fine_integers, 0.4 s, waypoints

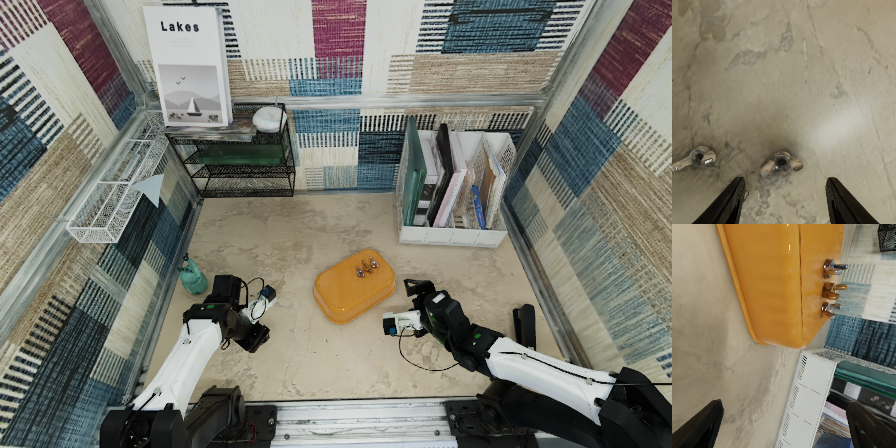R 266 -144 99, 78 28 -55, 52 19 83, 88. L 201 267 59, 24 -20 -95, -62 -79 1, 61. Camera -106 52 891, 62 0 -78, -2 -100 -1
26579,-14375,9895,13540,19444,10414,8840,20093,26711,5877,28301,-9740,4430,6105

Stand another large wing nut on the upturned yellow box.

26582,-14374,9904,13538,19425,10438,8884,20113,27050,1959,28320,-9735,4364,6110
